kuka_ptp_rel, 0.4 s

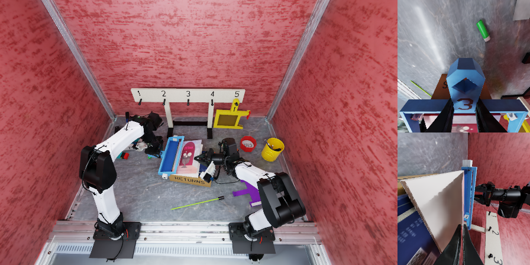R joints 20 86 39 16 -55 -116, 291 -54 162, 19 93 -31, 4 31 95, 2. L joints -20 110 96 -73 10 -104, 340 145 131, -2 -18 -98, 99 -12 0, 34. Camera -125 -63 881, 63 0 -77, 1 -100 0

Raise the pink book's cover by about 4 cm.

R: GRIP(0.0)
L: PTP_REL {A1 0.00, A2 0.07, A3 0.07, A4 -0.05, A5 -0.01, A6 0.01}
L: GRIP(0.0)
